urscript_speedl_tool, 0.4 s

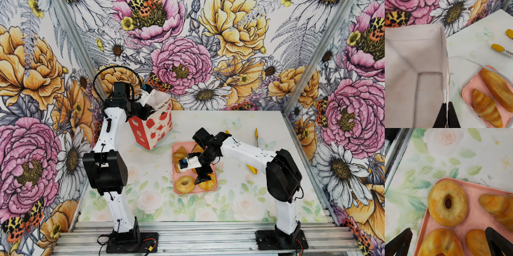R 7 781 390, -50 84 -19, -35 1 94, 93. L -187 624 637, 51 64 57, 79 -8 -61, 3. Camera 888, 0 76 65, 100 -1 0

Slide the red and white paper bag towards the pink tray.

speedl(in_tool([0.000, 0.000, 0.000, 0.00, 0.00, 0.00]), a=5) # right
rq_move(0) # right
speedl(in_tool([-0.014, 0.015, -0.012, 0.40, 0.03, -0.42]), a=5) # left
rq_move(255) # left
